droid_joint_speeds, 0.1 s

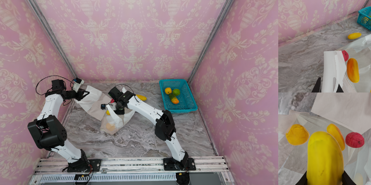R joints 52 124 121 -60 -4 -46, 313 113 161, 20 40 -90, 96 9 26, 41. L joints 21 99 85 -42 49 40, 435 334 221, 62 -57 -54, -61 -78 12, 17. Camera -110 -45 880, 63 -1 -77, -1 -100 0

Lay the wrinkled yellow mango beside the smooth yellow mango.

[-0.03, -0.36, -0.01, -0.31, 0.16, 0.29, 0.62, 0.00, 0.00, 0.00, 0.00, 0.00, 0.00, 0.87]
